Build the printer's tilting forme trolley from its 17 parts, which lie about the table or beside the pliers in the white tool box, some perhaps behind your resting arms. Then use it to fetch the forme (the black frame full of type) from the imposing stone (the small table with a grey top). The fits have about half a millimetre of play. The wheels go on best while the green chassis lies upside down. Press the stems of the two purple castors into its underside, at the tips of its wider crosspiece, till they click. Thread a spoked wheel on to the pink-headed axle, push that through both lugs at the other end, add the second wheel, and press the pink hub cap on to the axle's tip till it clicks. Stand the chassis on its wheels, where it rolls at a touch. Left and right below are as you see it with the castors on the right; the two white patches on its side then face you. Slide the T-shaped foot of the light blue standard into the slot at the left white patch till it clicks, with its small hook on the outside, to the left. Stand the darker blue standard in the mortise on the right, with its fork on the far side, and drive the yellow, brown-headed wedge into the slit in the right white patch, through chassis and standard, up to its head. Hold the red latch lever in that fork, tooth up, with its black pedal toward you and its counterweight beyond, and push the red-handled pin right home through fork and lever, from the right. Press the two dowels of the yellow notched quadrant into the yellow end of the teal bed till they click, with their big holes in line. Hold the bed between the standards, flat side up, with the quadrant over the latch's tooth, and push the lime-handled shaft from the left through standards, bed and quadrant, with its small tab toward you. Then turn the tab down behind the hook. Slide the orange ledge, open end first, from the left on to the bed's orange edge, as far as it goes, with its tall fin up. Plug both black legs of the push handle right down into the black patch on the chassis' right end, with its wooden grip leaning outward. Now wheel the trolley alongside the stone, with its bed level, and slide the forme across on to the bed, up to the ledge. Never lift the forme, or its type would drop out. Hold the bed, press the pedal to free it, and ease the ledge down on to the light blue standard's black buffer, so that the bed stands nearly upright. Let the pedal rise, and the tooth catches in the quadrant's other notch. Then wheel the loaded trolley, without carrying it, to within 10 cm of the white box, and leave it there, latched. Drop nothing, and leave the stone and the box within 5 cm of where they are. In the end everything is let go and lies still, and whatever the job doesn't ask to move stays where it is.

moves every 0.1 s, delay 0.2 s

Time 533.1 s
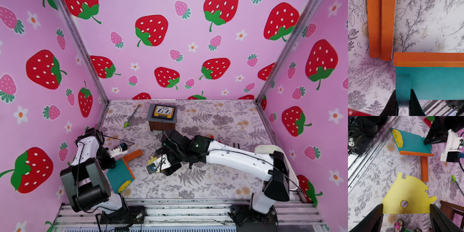C551 R480670320435576506457456579066 L418705329513599499559492420014

R506445490507505521490 L548478485502492478490
R506445490507505523490 L549476485502491476490
R506452491506505520490 L544478486501492478490
R508451490506505522490 L547475488501492477490
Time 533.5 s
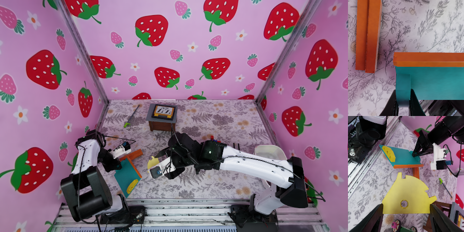C551 R483661315427567511464447577066 L429700326529596503562484423014

R509451490506506525490 L550473490501491475490
R509458493505505522490 L543477491501492478490
R510459492504505524490 L545475495500491476490
R511459491504506527490 L548474500499490474490
